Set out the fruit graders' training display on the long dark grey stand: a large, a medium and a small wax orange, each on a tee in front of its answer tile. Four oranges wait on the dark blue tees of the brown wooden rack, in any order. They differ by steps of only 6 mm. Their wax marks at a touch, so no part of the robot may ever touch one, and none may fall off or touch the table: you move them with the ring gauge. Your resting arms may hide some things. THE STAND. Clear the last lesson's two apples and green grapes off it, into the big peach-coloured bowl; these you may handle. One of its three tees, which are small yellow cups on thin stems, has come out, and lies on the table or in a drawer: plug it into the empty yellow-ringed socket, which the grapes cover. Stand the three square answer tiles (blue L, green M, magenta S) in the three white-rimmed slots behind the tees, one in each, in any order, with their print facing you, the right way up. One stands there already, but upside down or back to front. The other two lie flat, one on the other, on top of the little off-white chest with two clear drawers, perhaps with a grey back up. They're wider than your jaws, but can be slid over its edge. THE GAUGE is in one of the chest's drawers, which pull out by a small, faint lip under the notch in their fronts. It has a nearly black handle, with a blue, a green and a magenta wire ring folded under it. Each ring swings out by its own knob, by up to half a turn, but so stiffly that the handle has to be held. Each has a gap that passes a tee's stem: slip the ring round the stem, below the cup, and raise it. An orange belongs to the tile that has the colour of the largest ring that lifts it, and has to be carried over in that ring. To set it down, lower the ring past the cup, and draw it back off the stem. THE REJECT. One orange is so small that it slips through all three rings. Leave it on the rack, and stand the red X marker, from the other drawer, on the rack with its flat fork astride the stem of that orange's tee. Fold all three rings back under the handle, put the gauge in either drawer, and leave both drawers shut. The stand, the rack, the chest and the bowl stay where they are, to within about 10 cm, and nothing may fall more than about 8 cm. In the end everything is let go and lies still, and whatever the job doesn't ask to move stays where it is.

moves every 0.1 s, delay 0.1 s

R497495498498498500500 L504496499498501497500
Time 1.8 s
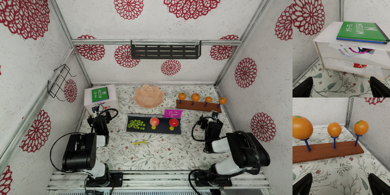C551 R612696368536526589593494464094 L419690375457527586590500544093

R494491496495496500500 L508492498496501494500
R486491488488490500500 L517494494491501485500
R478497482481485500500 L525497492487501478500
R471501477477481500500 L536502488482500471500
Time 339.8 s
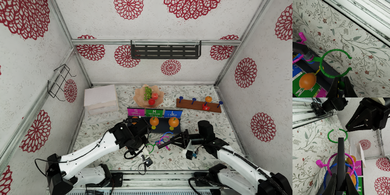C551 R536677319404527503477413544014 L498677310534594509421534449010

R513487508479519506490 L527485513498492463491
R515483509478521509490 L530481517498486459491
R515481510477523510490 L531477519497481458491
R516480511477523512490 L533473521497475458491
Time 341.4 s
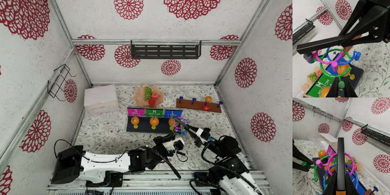C551 R552649328423495563561464571014 L538656321563514576558556441010

R506480506501509514490 L520476518508477488491
R504485504502506510490 L513482512506485492491
R502488502503503507490 L510487509505490495491
R501490500503501506490 L505490505504494498491
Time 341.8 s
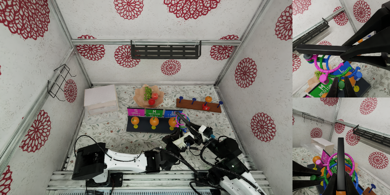C551 R553646330429489570569471566014 L545652326549505587573552456010

R500491500503501505490 L503491504503495498491
R500492500503501504490 L502492503503496499491
R500493500503501504490 L502493503503496499491
R501493500503500504490 L502493503503496499491
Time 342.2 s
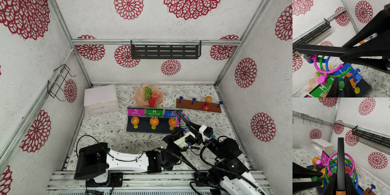C551 R553645330430488570570472566014 L546651326547503588575552458010

R501494500503500503490 L502493503503496498491
R501494500502500502490 L502494502502497498491
R500495499 L502495502501498498491
R500497500 L502497501
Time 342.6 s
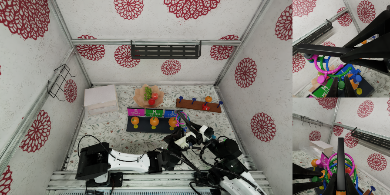C551 R553644330430485570571472565014 L546650326545502589575553461010

L502498500
L502499500
L502499499
L502499499
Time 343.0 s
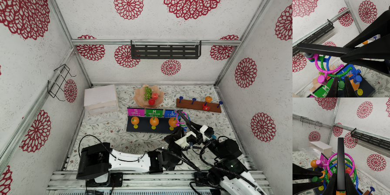C551 R553644330431484570571472564014 L546650327543501590576553463010

L502500499
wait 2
L501499500500501499514
L501499500500501499512
L501500499500501499510
hold
L498502498
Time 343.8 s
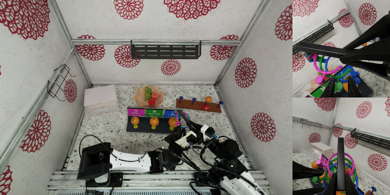C551 R554643330431483570572475565014 L547649326544500590578550462021

L497502497
L494503493
L492503490
R501500502503503497490 L489503486
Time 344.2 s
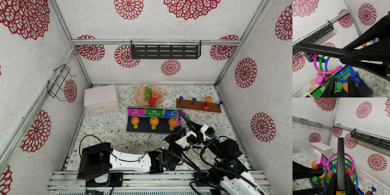C551 R554643330431483570572475565014 L547649326544500590578550462021

R501498504505505495490 L485503484500499503500
R500495509508508492490 L482503484498500499500
R499492514511511489490 L480503487495500495500
R495491518514513485490 L470505495490501487500
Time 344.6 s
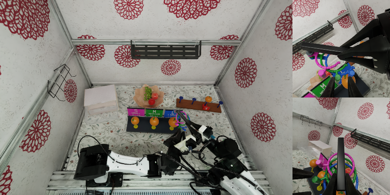C551 R553643330430484570571469563014 L545649322545500589578549461021

R492490519517514482490 L461506503485500480500
R489489518519514480490 L448507506480501471500
R488488517520515479490 L442507508476501465500
R486488516520515478490 L439510511474501461500
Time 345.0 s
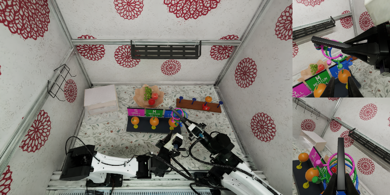C551 R547643336434490574566446552014 L534648320548501588586521453021

R486488515520515478490 L442513511472502460500
R486489513520515478490 L450516510472503459500
R486491511519514478490 L456518509471504460500
R484492508519513478490 L463518508471505460500
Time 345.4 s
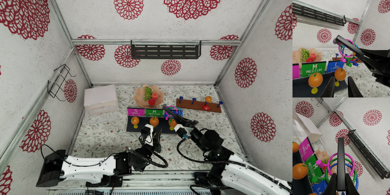C551 R540644339438494578555426538014 L517646324549501587584475453021

R483493507519513478490 L467518507471505460500
R482493505518513478490 L473517507471505459510
R482495503518512478490 L477517506471506459510
R482496500517511478490 L483516507471506459511
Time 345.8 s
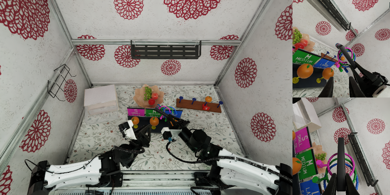C551 R529647341443499582531407521014 L503645328552498585554423466028

R482498498516511478490 L487514507472506458506
R482499496514509481490 L495513509475506464509
R484500495512507484490 L500513511479506469506
R491499496508506490490 L503512514484504478500
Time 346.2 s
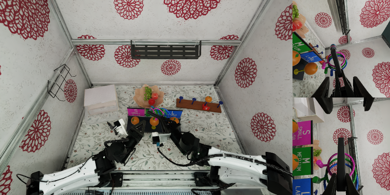C551 R521649339447502584508401507014 L498644331554496584513402486040

R494497497506504494490 L505513516489502486500
R499494498504503498490 L506513514493501493500
R501494499503503501490 L504511511496500497500
R502494500502502502490 L501505506
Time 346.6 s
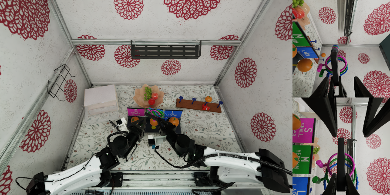C551 R518650338448502586498400501014 L500647336554498584499400499041

R502495499501502502490 L498502503
R501496499 L496500501
R501496499 L496501501
R501496499 L495501501
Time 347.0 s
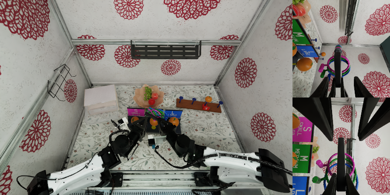C551 R518650338449501586498400500014 L502648337555499584497400501041

R501497500 L495502501
L496503501
L498505501
L498505500
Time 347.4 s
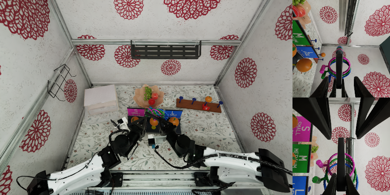C551 R518649338450500587499400500014 L501648338554499584497400500041

L499504500
L499502499
hold
hold
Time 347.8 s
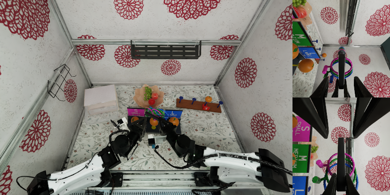C551 R518649338450500587499400500014 L501649338554499584498400500041

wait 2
L501502500
L503501503
L505500506
L508498512501500500500
L511494515
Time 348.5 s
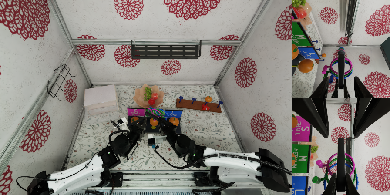C551 R518649338450500587499400500014 L501649338554499584499400500041

L511489514503501498500
L510483511504502496500
L509479510504502495500
L508477509504501494500
